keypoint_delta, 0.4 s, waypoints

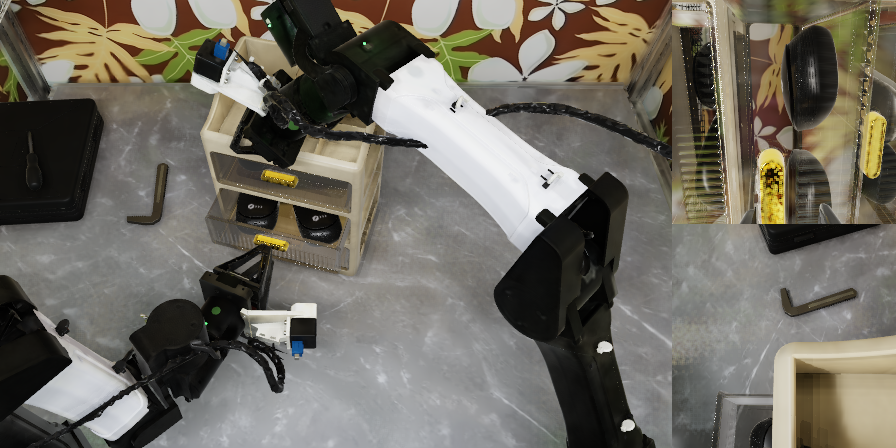R -115 529 489, -68 71 19, 28 1 96, 9. L -94 650 398, 43 9 90, -3 100 -9, 27. Camera 779, 0 82 57, 100 0 0

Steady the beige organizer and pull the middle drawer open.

R501502500504502505502502495 L504498512503501498504492497
